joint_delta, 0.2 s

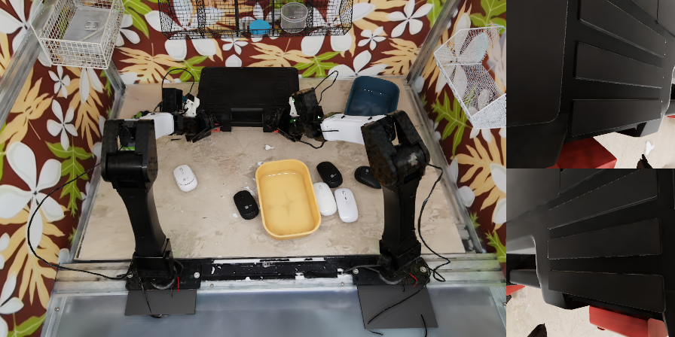R joints 26 119 76 1 -15 49, 463 -20 64, 51 56 -65, -7 -73 -68, 56. L joints -2 116 73 -13 36 -26, 470 186 56, 42 -61 -67, 3 -73 68, 56. Camera -186 44 869, 52 1 -86, -2 -100 -2

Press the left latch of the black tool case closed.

R500496496507505503499 L497496500532511502499
